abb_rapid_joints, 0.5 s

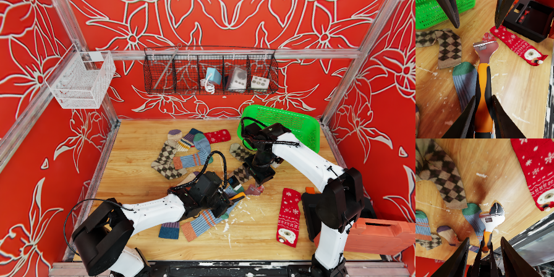R joints 32 109 99 -81 -7 90, 293 -102 139, -7 11 -99, -86 -51 0, 50. L joints -48 85 43 -3 11 8, 232 -8 87, 31 -65 -69, -88 -48 5, 28. Camera -133 65 875, 65 1 -76, 0 -100 -1
T_ROB_R: MoveAbsJ [32.1,108.8,99.2,-80.7,-7.3,90.1], vmax, fine, tool0;
T_ROB_R: g_MoveTo 49.9;
T_ROB_L: MoveAbsJ [-48.0,85.0,42.8,-3.1,11.2,7.6], vmax, fine, tool0;
T_ROB_L: g_MoveTo 28.0;

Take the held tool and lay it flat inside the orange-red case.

T_ROB_R: MoveAbsJ [32.9,109.8,100.5,-81.5,-8.1,91.5], vmax, fine, tool0;
T_ROB_R: g_MoveTo 50.4;
T_ROB_L: MoveAbsJ [-49.4,87.4,45.4,-0.2,6.8,6.8], vmax, fine, tool0;
T_ROB_L: g_MoveTo 0.0;
